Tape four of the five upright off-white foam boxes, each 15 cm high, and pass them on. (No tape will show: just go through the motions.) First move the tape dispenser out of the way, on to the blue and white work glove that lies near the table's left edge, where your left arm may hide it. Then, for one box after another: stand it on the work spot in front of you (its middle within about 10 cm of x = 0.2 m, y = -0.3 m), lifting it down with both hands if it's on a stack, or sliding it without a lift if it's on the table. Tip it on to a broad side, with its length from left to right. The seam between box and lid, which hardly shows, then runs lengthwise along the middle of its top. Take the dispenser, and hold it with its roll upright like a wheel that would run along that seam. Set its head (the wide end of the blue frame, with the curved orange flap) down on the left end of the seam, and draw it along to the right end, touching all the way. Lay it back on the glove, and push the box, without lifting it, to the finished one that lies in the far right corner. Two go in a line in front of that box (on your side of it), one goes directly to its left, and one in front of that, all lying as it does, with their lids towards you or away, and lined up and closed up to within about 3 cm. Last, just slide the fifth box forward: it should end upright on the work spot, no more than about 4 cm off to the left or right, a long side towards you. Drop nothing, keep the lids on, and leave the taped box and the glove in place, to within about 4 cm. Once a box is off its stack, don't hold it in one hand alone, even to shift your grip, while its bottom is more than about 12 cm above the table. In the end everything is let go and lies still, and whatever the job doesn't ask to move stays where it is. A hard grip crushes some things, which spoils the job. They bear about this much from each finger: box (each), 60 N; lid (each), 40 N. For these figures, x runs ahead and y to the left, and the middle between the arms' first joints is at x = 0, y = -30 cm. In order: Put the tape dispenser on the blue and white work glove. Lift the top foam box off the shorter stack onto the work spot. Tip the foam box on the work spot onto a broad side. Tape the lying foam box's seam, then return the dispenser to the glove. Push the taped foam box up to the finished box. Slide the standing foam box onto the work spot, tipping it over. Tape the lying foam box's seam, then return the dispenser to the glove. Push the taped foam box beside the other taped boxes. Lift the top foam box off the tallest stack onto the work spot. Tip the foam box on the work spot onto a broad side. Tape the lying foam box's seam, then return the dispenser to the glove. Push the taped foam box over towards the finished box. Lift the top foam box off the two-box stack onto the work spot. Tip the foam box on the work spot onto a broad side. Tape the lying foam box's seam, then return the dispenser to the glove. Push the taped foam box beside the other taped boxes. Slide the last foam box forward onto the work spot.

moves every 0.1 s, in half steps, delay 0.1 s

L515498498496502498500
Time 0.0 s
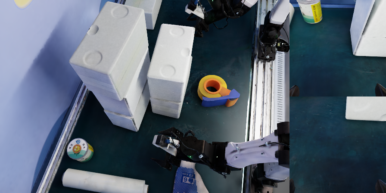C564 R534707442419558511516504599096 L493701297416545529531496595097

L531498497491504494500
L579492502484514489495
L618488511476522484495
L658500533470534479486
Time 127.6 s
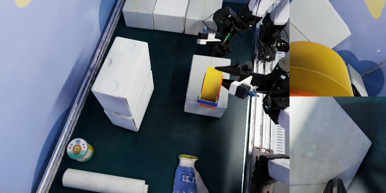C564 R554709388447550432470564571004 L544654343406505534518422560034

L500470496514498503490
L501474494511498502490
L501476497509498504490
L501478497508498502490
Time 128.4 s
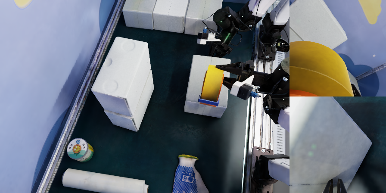C564 R554709388447550432469564571004 L544651342405501533518419555034

hold
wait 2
L501506502
L500516500
L500528500
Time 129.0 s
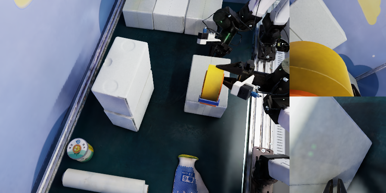C564 R554709388447550432469564571004 L544650342405501533518418555034

L500542500
L501558502487502499490
L501564502480502498490
L506544510491506496490
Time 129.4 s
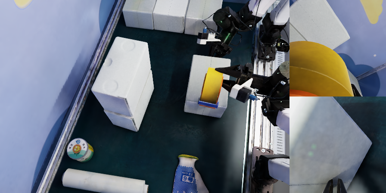C564 R554709388447550432469564571004 L544655342405501533518419556034

L510528520501510494490
L517522549504512495490
L525520577506514494490
L533520609506514494490
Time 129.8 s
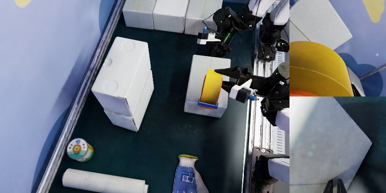C564 R554709388447550432469564571004 L544656343405501531518420557034

L541522628508518495490
L541522633508516495490
L540524631510516494490
L542524630510516494490
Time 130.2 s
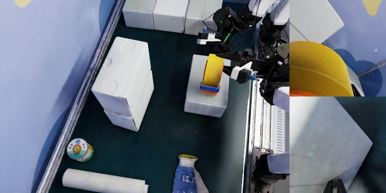C564 R554709388447550432469564571004 L548656359405502531518421558034

L541526628508514495490
L541530628507514496490
L540532626504512495490
L538534616502512496490
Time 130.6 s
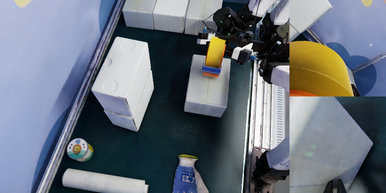C564 R554709388447550432470564571004 L552656377406501533519419556034

L537536607501512497490
L527536573498512497490
L519538545496510498490
L514538526496510498490
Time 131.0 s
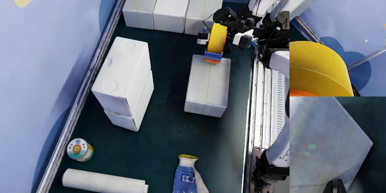C564 R554709388447550432470564571004 L555656390406500534519417553034

L512538523496510498490
L512538523496510498490
L512538523496510498490
L514536522496510498490
L513536520496510498490
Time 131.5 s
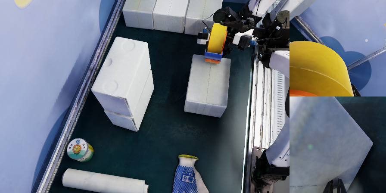C564 R554709388447550432470564571004 L555656390406501534519418554034

L513536520496510498490
L513536520496510498490
L507512512496508498490
L504488502496504498490
L492454479488500500490
L480420453481494503490
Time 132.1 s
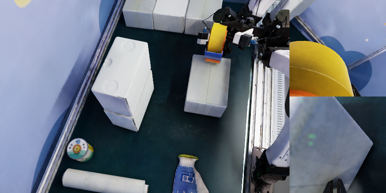C564 R554709388447550432470564571004 L556656391406501534519418555034

R503500512 L457406413467492504490
R506500525 L435396382457490506490
R513498528505504497500 L407416353448492500490
R517496527511506495500 L385454336437494495490
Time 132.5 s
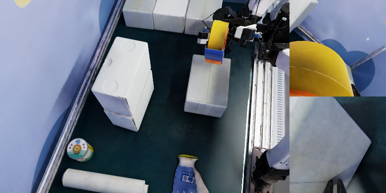C564 R555709389447551432470564571004 L552644382406505535520426564034

R535494523526512488500 L383508333433498481490
R551502529540520477500 L389546336435504468490
R575514536555526463500 L406580339443506451490
R595528542563530451500 L420598340452504438490
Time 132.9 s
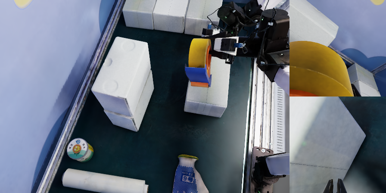C564 R560706391446559439473556578004 L531639357407522529511441580034

R607532550572536442514 L443612338460500426490
R617528561578540439514 L460618339467496417490
R602518564571540448529 L478616341475492412490
R582508566564542459522 L490606345481488410490
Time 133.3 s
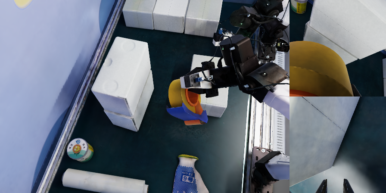C564 R575708391459584463487534593022 L517657332422560517487458590034

R556498559554542473534 L496598351485484413490
R542490547544540484523 L498604355485484413490
R525482536535538492534 L502612357487488416490
R517478527529538498522 L505610355488488420490
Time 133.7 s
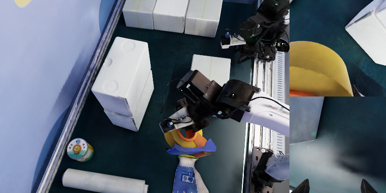C564 R586709394472595488501513599066 L512674307456590503457475587034

R506472517524540504525 L512600362493488433490
R502470511523540509514 L515590370497488443490
R490468511518538517508 L520578393499488458490
R482466513514534522500 L528574409500488467490
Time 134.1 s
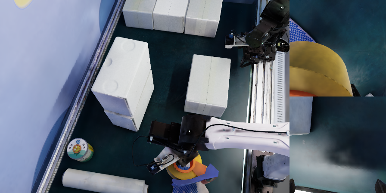C564 R589707393473596501512503599096 L510692286489599500440493579033

R478472518511528521500 L531570440498494478490
R481476519511522517500 L531570459498498485490
R484480520509516514500 L523562476496502490490
R485482517507512512500 L516552480496502493490
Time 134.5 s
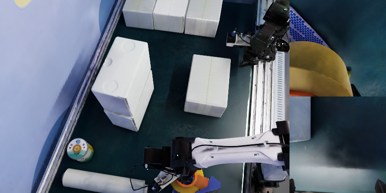C564 R588705393468595506521501598096 L512703278499600502434498575033

R486482516506510510500 L513534483494502494490
R486482516506508510500 L514520481492502495490
R489484512505506508500 L518510479492502495490
R492488510504504507500 L522506479493502493490
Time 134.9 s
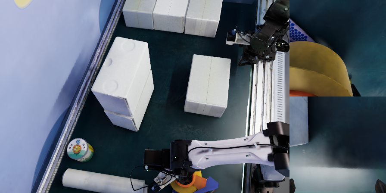C564 R587704394466594508524500597096 L511708278498600503435497576033

R495492508 L525504480492502491490
R498496504 L525504480492502491490
L527504478492500491490
L525504480492500491490
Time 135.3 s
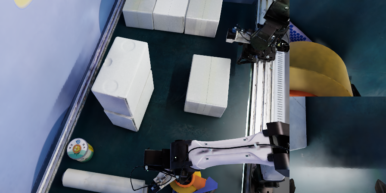C564 R586703395464593511526499597096 L511708278498600503435497576033

L523502483493500493490
L514498489495500496490
L508496495
L503494498
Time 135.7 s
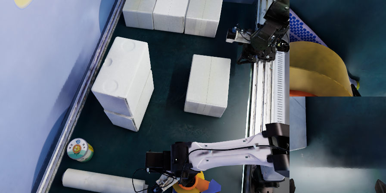C564 R586703395464593511526499597096 L514709276502600500435501576033

L499494498
L498494501
L498494501
L498494501
L498496501
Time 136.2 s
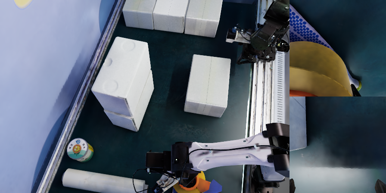C564 R586703395464593511526499597096 L514709275502600500435502576033

hold
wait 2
L500512500
L500522500
L498530501
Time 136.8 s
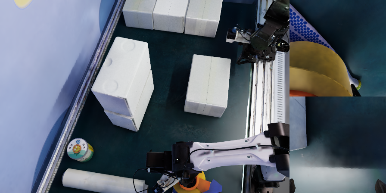C564 R586703395464593511526499597096 L514709275502600500435502576033

L491532501
L487524501
L487520501
L488516500500500500527
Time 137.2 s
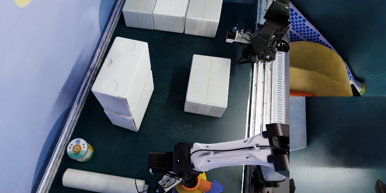C564 R586703395464593511526499597096 L515711275502600500435501576033

L491516501500500500527
L491516501500500500519
L492516503
L492516503
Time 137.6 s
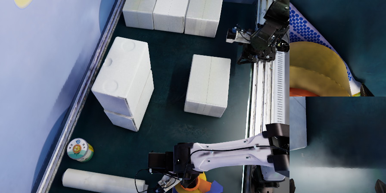C564 R586703395464593510526499597096 L515711275501600499435501576059

L495512503
L497486502
L499462503
L498428504500502500500
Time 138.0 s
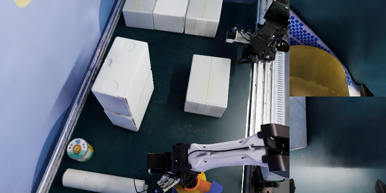C564 R586703395464593510526499597096 L514713275502600499435502576059

L499400506501504502500
L505406518504520502500
L516424530504538500500
L531446549503562498500
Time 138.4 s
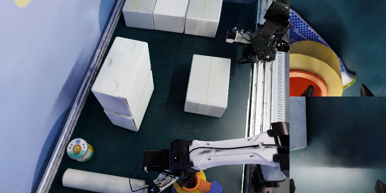C564 R586703395464593510526499597096 L512703276500600499438501578059

L536456565504582500500
L538454571508594505500
L538452571508598509500
L543460568509598511500
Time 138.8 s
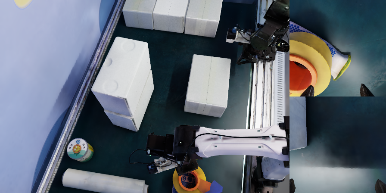C564 R586703395464593510526499597096 L515698284500600500471500596059

L549472566508600509500
L551482565511600510510
L548486564514600510510
L544490567517600513514
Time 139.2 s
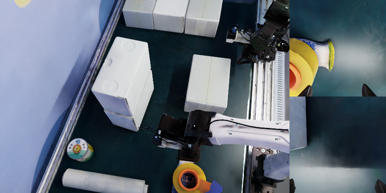C564 R586703395464593510526499597096 L522695294497600503519498598066

L538492568520602516509
L536496572523602518512
L534498576525602517508
L532500577528602518511
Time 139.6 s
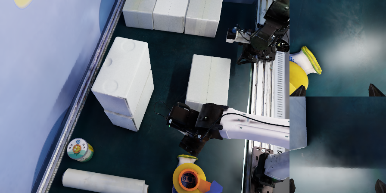C564 R586703395464593510526499597096 L529696302497599510562494578082

L533500579531602519507
L535504577532602517508
L534502580533602519505
L531504580533598519500
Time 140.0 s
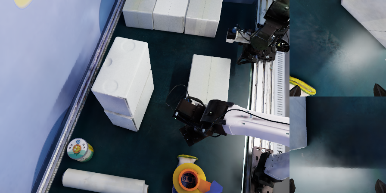C564 R586703395464593510526499597096 L534700311500598521592491539094

L530506578532596517500
L526508567527582513500
L525510558524572511500
L519506542519552507500
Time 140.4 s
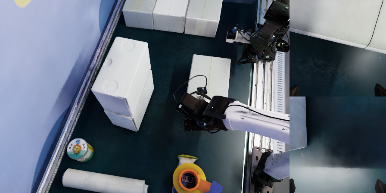C564 R586703395464593510526499597096 L537702320504595529600496497095

L516500533517536504500
L512496526513522501500
L511494521512514500500
L512494519511510498500
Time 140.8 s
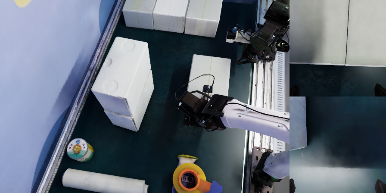C564 R586703395464593510526499597096 L538703323506595531598500481095

L511494517510508496500
L512494516510508496500
L511494514510506496500
L508496509505504497500
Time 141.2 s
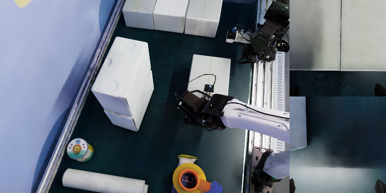C564 R586703395464593510526499597096 L539703324507594533598500478095

L505498504
hold
hold
hold
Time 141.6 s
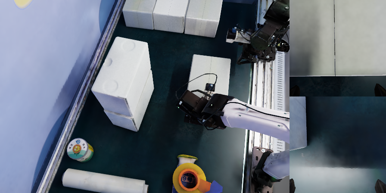C564 R586703395464593510526499597096 L540703325509593535597500477095

hold
L504500514
L508500531500498500500
L513500562503496501500
L513498589506492501500
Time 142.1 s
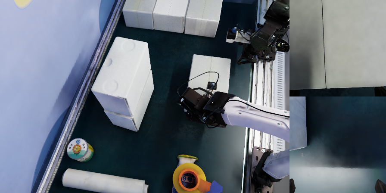C564 R586703395464593510526499597096 L542703328511593535597498474095

L509494612510488501500
L506488626515486502500
L503486647523488502500
L502482660525490503500
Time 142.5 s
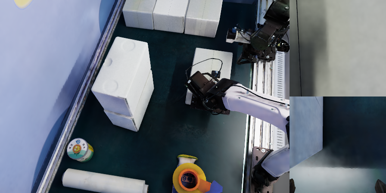C564 R586703395464593510526499597096 L548705341514593535596495474095

L495480661527492502500
L495476657530496502500
L492474633527496502500
L492474614525498503500
